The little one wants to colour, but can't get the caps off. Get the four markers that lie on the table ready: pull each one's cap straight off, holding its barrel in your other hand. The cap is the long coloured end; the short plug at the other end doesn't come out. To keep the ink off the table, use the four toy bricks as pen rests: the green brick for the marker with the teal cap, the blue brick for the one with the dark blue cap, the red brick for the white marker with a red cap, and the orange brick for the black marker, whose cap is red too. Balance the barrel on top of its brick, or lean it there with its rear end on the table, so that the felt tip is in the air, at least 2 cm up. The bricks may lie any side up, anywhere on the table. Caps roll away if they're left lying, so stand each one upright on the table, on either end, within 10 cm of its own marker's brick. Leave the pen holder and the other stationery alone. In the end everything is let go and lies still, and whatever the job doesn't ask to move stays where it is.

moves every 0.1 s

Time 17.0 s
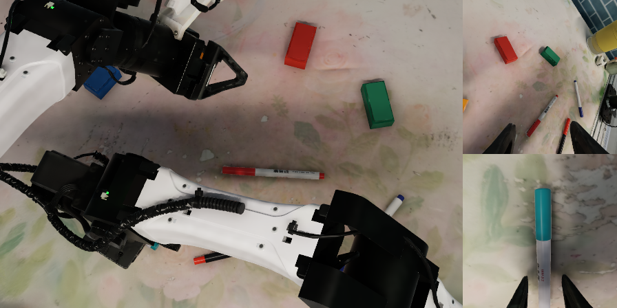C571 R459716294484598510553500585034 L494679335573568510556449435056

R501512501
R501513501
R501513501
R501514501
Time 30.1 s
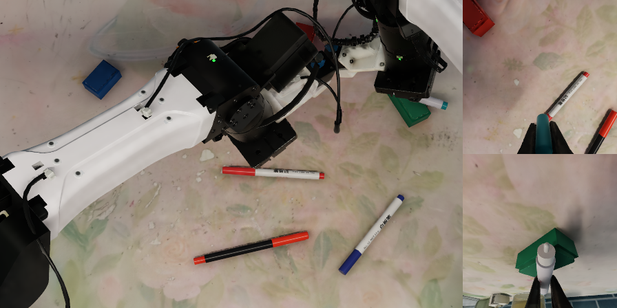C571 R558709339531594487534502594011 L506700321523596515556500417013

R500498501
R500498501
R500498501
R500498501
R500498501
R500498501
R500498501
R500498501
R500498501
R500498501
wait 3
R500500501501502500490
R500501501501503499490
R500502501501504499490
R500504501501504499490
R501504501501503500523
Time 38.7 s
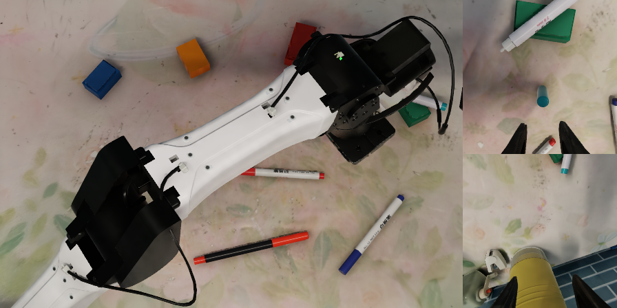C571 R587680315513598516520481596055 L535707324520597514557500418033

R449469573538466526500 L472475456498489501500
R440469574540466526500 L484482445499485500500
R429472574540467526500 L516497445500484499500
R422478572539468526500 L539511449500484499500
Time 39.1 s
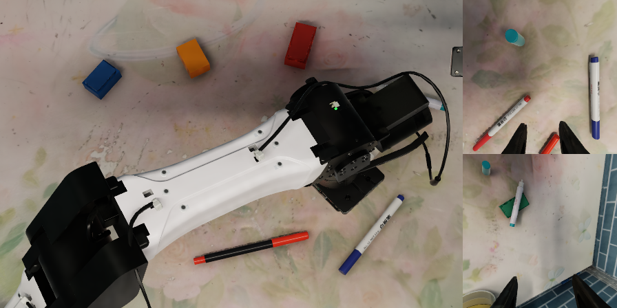C571 R575673334483587547503453588055 L528704307514598512565500424033

R415484567537469525500 L548518465500485499500
R414484564537471524500 L544526476499485501500
R421480558535475522500 L523522487499488503500
R428476552533479521500 L506513495500490504500
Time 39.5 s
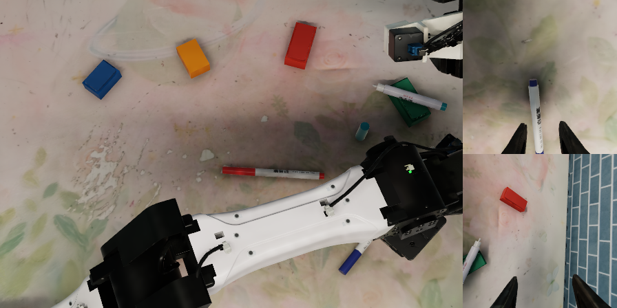C571 R550675353451563559492429570055 L546712295516598512572497431033

R448474537527485517500 L495501500500493503500
R464475524521489513500 L495496503501495502500
R478476512515493510500 L494497504501497502500
R485481507511495507500 L494498503501498502500
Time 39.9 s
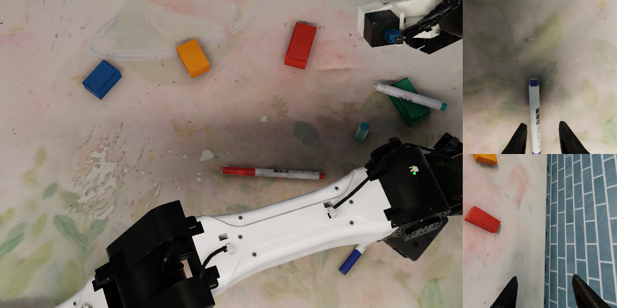C571 R542672361441549564494418557055 L546712295515598513575497434033

R487488503507495506500 L494500502501499503500
R488492500506496505500 L494500502501499503500
R488494499505496504500 L495500502
R489494499504496504500 L497500502
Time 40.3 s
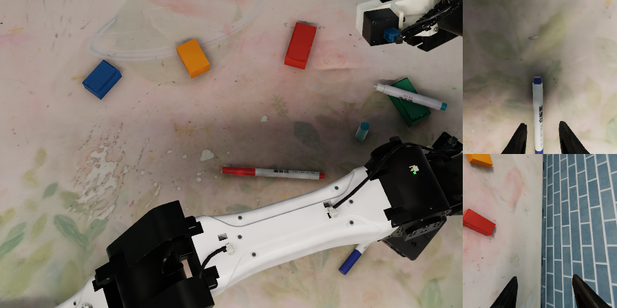C571 R541671362440546565495417555055 L545711295513598513575499434033

R491493500504496503500 L498501501
R495493501504498502500
R497496501
hold
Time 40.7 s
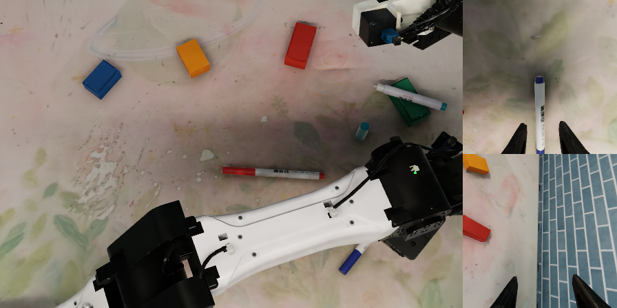C571 R539669362436542565496415552055 L545711295512598514576500434033

hold
hold
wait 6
L500506500
L500512500
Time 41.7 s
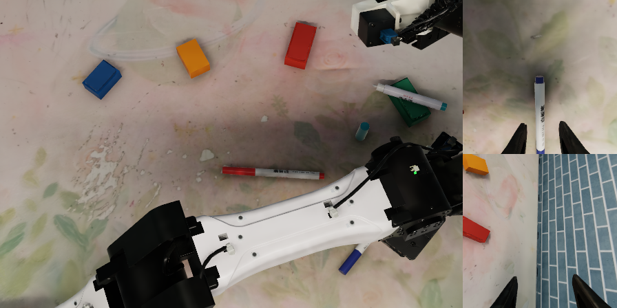C571 R538669362436542565496414551055 L545712295512598514576500434033

L499516501
L499518501
L501514502
L502511503500499498500
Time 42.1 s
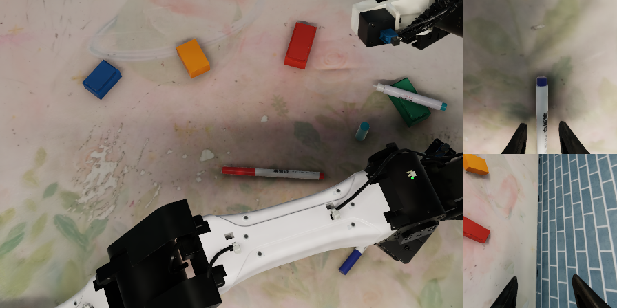C571 R538669362436542565496414551055 L544716295511599513576501434033

L502509503
L501508504
L501508503
L500509503
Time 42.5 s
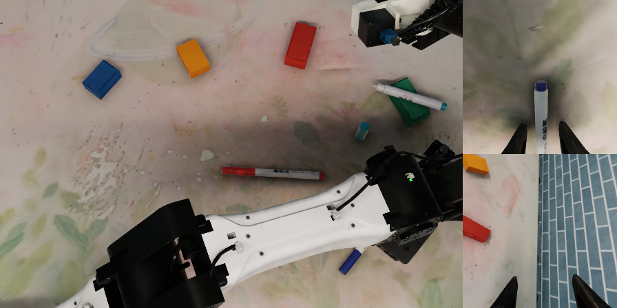C571 R538669362436542565496415552055 L544718295512598514576500435033

L500510503
L500512503
L500512503500499500467
L499512502500499500467
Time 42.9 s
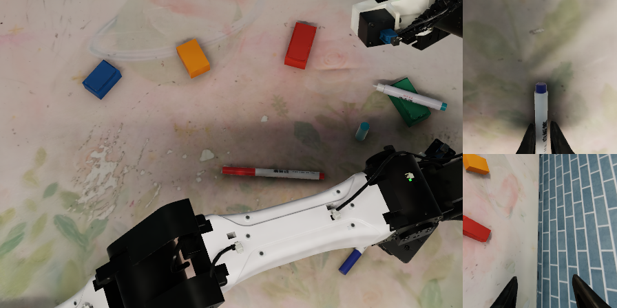C571 R538669362437542565496415552055 L545718295512598514576500435012

L498512501499499500485
L498512501499499500490
L498512501499499500490
L498512501499499500490
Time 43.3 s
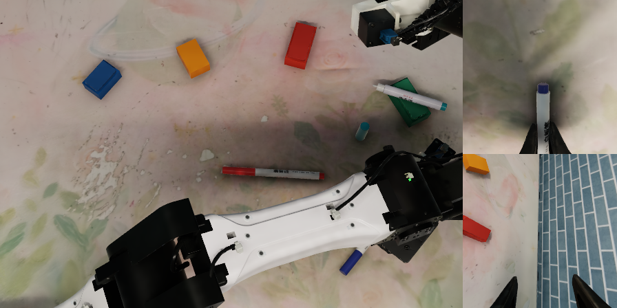C571 R538669362437542565496415552055 L545718295512598514576500435010

L498506500
L498500500
L496491499
L495481499
L487476503497496499490
L479471508496494497490
L461465517492488494490
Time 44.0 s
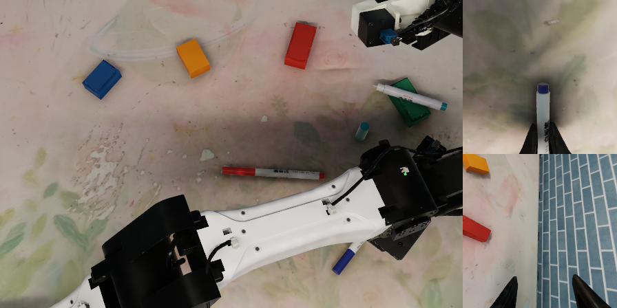C571 R538669362437542565496415552055 L540717296509599512578501437010

L447457524489483491490
L442451531488478487490
L444451533487476484490
R499498496 L446456532485475483490
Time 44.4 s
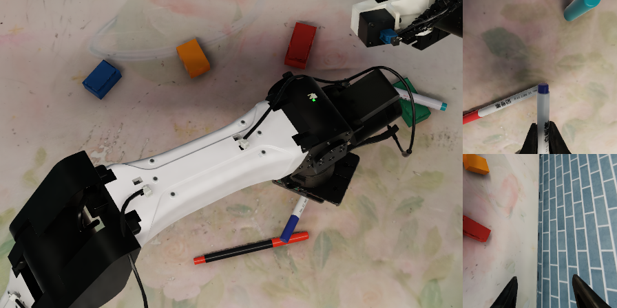C571 R538669362437542565496415552055 L520708307511599504589492455010

R497497492499499500500 L447462531483474483490
R489493473498499499500 L452468534480471483490
R482488456498499498500 L455472535478469483490
R471490439 L467479535476468483490
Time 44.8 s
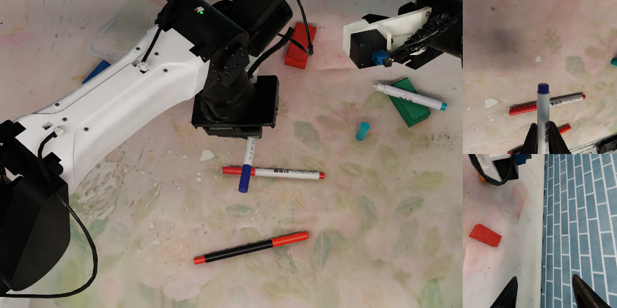C571 R534668352436544563493415553055 L499701325526596492596474495010

R465495434 L480482536476467482490
R459509438498503500500 L496491532477470483490
R457518444498505501500 L502500524476473485490
R455522454499507502500 L507500511481481488490
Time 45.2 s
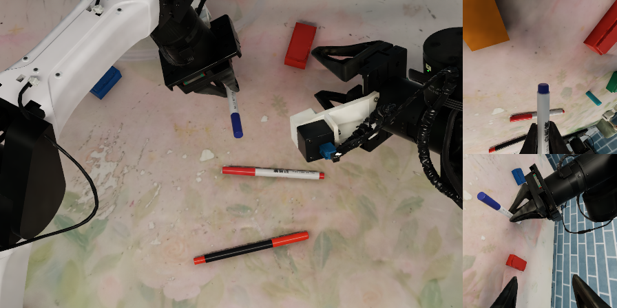C571 R517672327433548557488417555055 L494701339542590485588464531010

R454520460501509504500 L508494503487488490490
R458513470504510506500 L508489497492494493490
R462508478505511507500 L507487497495497494490
R475503499505511508500 L506490497497498495490
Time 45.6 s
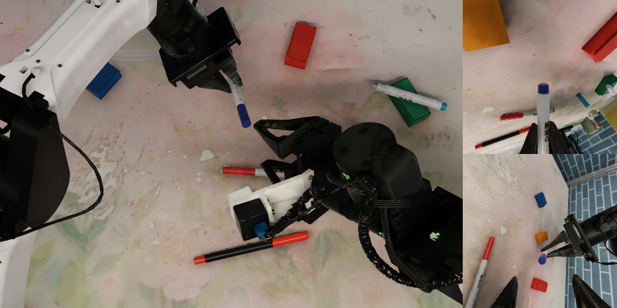C571 R503681312433549556486418555055 L496700340546587483584463540010

R483503515504511507500 L504493496497499496490
R490506532504509506500 L503494496497499496490
R492508539504507506500 L503494496497500496490
R492505538504504506500 L502495496498500497490
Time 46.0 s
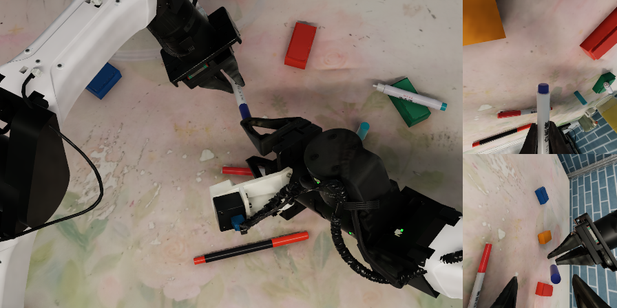C571 R499689317438549561490418556055 L496699339548586482583462541010

R491498533504502506500 L501496497
R488486522505500507500 L500497499
R487480515506499508500 L499498499
R489482510506498506500 L499498500
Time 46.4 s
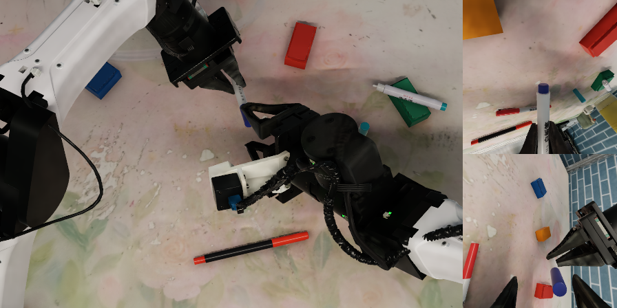C571 R499691322438547563493417556055 L497699339549585481582461542010

R491486508504498505500
R492488508504499504500
R493489508503499504500
R494490507503499503500
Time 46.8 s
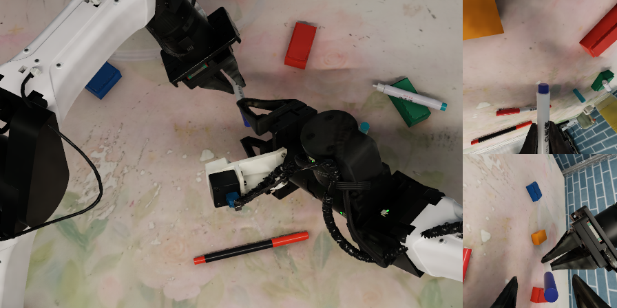C571 R498689323437545563494416555055 L497699339549585481582462542010

R497492505502499502500
R498496502
hold
hold
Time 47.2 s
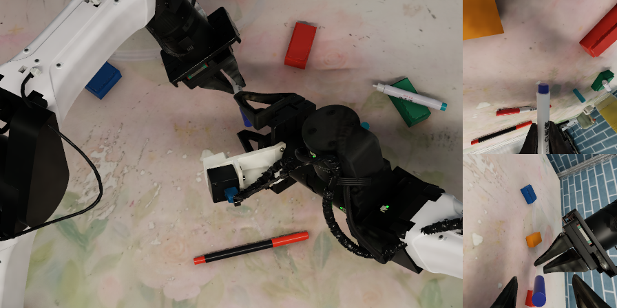C571 R497687324435543563496415553055 L497699339549585481582462542010

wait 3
R502503499
R503505498
R503505498500501500460
R503505498500501500460
R503506497499501499463
